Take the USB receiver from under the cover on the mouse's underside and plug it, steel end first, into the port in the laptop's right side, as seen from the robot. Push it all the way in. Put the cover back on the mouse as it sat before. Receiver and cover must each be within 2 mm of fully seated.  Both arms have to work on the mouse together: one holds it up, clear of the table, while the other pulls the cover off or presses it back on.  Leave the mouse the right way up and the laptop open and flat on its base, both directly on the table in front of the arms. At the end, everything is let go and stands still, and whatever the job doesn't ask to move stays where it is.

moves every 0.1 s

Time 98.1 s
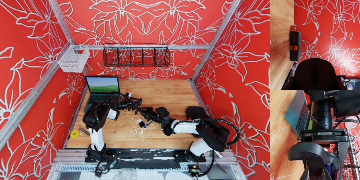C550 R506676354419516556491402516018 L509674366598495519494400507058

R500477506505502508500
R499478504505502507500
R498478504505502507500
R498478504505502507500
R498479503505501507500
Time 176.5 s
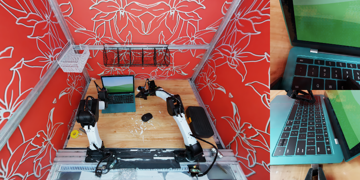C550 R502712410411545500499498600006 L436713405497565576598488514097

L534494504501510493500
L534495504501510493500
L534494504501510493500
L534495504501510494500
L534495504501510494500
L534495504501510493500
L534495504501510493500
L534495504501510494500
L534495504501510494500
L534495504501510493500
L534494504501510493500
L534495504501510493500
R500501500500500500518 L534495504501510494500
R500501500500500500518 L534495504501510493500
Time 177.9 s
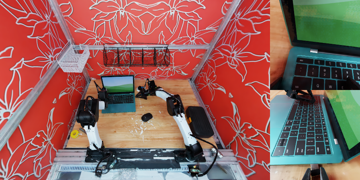C550 R502712411411545500499498600017 L436713405497565576598488514097

R501501500499500500511 L534495504501510493500
L534495504501510493500
L534495504501510493500
L534495504501510494500
L534495504501510494500
L534495504501510493500
R500502500 L534495504501510493500
R500503500 L534495504501510493500
R500505499 L534495504501510494500
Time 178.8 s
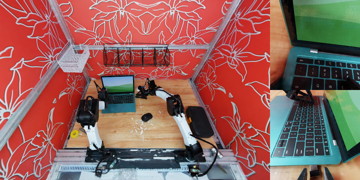C550 R502711411411545500499497600023 L436713405497565576598488514097

R501507499 L534495504501510494500
R501509498 L534495504501510493500
R501510498 L534495504501510493500
R501510498 L534495504501510493500
R501510498 L534495504501510493500
R501510498 L534495504501510494500
R501510498 L534495504501510493500
R501510498 L534495504501510493500
R501510498 L534494504501510493500
R500510498 L534495504501510493500
R500510498 L534495504501510494500
R500509498 L534494504501510493500
R501509498 L534495504501510493500
R500507498 L534495504501510493500
R500504499 L534494504501510494500
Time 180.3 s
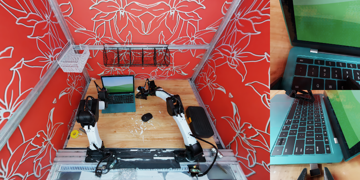C550 R502713411411546500499498600023 L436713405497565576598488514097

R500502499 L534495504501510493500
L534495504501510493500
L534495504501510493500
L534495504501510493500
R500501499 L534495504501510493500
R500502499 L534495504501510493500
R500502499 L534495504501510493500
L534495504501510494500
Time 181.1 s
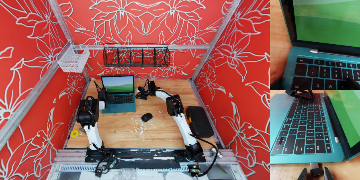C550 R502714411411545500499498600023 L436713405497565576598488514097

L534495504501510494500
L534495504501510493500
L534495504501510493500
L534495504501510493500
L534494504501510493500
L534495504501510493500
R500501499500500500494 L534495504501510494500
R500501499500500500494 L534495504501510493500
R500501500500500499489 L534495504501510493500
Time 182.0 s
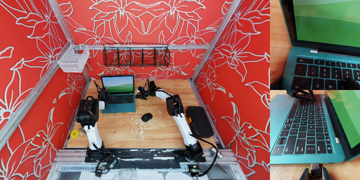C550 R502714411410544500498497600017 L436713405497565576598488514097

R501501501500501499490 L534495504501510493500
R501501500499500499493 L534494504501510494500
R501501500499500499494 L534495504501510494500
R501501500499500499495 L534495504501510494500
R501501500499500499504 L534494504501510494500
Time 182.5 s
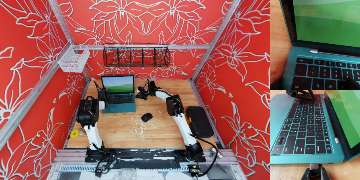C550 R502714411410545500498497600015 L436713405497565576598488514097

L534495504501510493500
L534495504501510493500
L534495504501510493500
L534495504501510494500
L534494504501510494500
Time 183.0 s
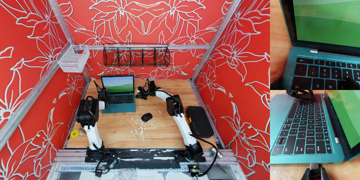C550 R502714411411545499498498600015 L436713405497565576598488514097

L534495504501510493500
L534495504501510493500
L534495504501510493500
R500501499500500500514 L534495504501510494500
L534495504501510494500
L534494504501510493500
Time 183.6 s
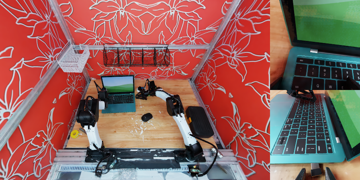C550 R502714410411545499498498600027 L436713405497565576598488514097

R500501501501501500491 L534494504501510493500
R500501501501501500491 L534495504501510494500
R500501501501501500494 L534495504501510494500
R500501502 L534495504501510493500
R501501502 L534495504501510493500
